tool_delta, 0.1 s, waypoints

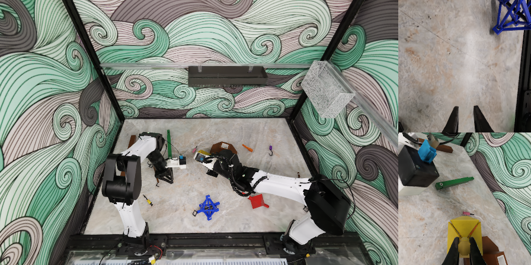R 28 710 455, -60 43 67, 43 -53 73, 13. L -129 796 390, 40 86 -31, 10 -38 -92, 20. Camera 876, 0 76 65, 100 -1 0

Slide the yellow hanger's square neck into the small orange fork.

R511521496493515530487 L470516503497479514501
